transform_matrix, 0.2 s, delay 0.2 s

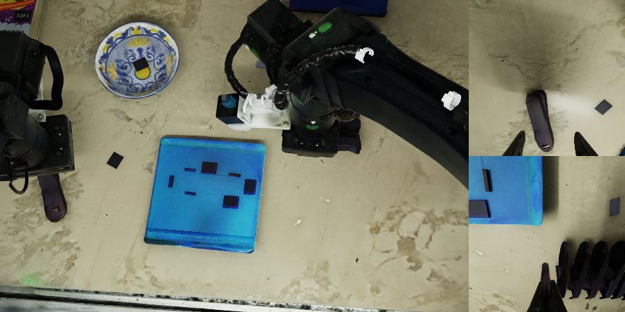R 286 -59 67, 0 0 -100, 99 -11 0, 7. L 254 288 65, 10 5 -99, 16 -99 -4, 48. Camera 3 2 860, 31 4 -95, 1 -100 -4
right matrix: 0.110 0.994 0.002 0.286 0.994 -0.110 0.003 -0.059 0.003 0.002 -1.000 0.067; gripper: 0.007
left matrix: 0.982 0.162 0.099 0.254 0.158 -0.986 0.053 0.288 0.107 -0.036 -0.994 0.065; gripper: 0.048

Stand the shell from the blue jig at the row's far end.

right gripper: 0.000
left matrix: 0.950 0.313 -0.002 0.248 0.313 -0.950 0.003 0.303 -0.001 -0.004 -1.000 0.064
